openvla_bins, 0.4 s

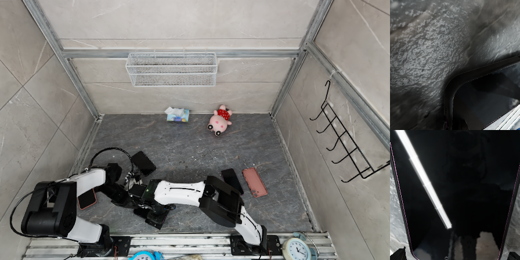R -142 373 810, -1 68 74, 39 -67 63, 80. L -275 347 843, 51 70 50, 79 -13 -60, 12. Camera 888, 0 -64 -77

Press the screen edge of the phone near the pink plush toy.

128 128 128 128 128 128 223 128 128 128 128 128 128 33
